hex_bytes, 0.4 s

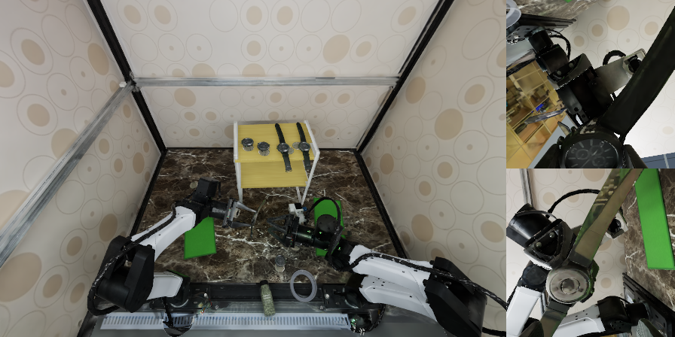R 67 673 301, -94 12 32, 9 99 -9, 65. L -3 661 325, 97 18 -17, 24 -48 84, 44. Camera 876, 1 77 64, 100 -1 0

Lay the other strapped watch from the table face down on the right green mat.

8018098238017F080E4B980180682780E7EC7D696F
